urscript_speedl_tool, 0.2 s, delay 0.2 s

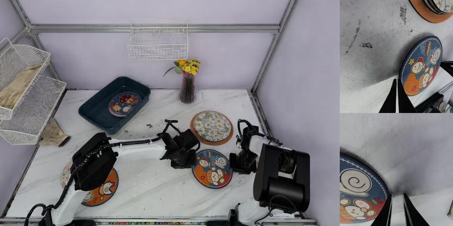R 283 811 355, -4 100 0, 98 4 -17, 20. L 83 795 379, 40 91 12, 91 -39 -12, 0. Camera 824, 0 76 64, 100 0 0

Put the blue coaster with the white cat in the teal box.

speedl(in_tool([0.000, 0.000, 0.000, 0.00, 0.00, 0.00]), a=5) # right
rq_move(196) # right
speedl(in_tool([0.000, -0.011, -0.007, -0.12, -0.01, -0.06]), a=5) # left
rq_move(214) # left
